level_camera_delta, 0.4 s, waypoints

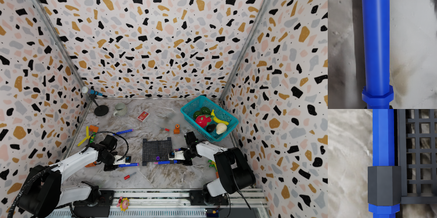R 100 875 309, -49 87 -4, -8 1 100, 16. L -270 863 277, 21 98 0, 7 -1 -100, 15. Camera 889, 1 76 64, 100 -1 0

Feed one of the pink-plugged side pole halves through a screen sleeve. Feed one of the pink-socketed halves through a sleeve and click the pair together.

R500500500500500500484 L501500501500500500485
